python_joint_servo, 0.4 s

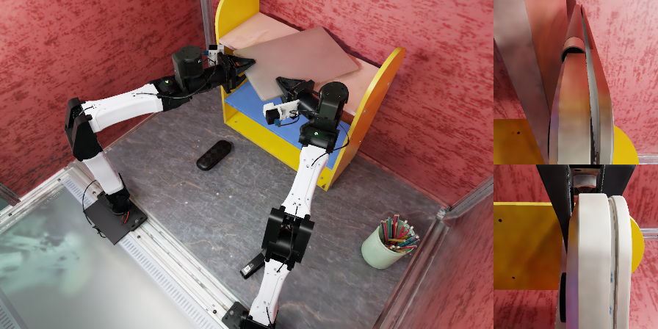R joints 19 124 126 0 -62 -88, 482 18 415, 16 99 1, -2 0 100, 15. L joints -18 91 85 6 6 -89, 485 127 417, 91 -41 -1, -1 -3 100, 15. Camera -75 -336 1007, 42 36 -84, 65 -76 0
right.servo_j([0.327, 2.158, 2.206, -0.006, -1.083, -1.544])
right.gripper.move(0.015)
left.servo_j([-0.315, 1.580, 1.490, 0.097, 0.101, -1.545])
left.gripper.move(0.015)

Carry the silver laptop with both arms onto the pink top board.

right.servo_j([0.324, 2.099, 2.114, -0.023, -1.081, -1.550])
right.gripper.move(0.053)
left.servo_j([-0.305, 1.553, 1.474, 0.071, 0.117, -1.570])
left.gripper.move(0.054)
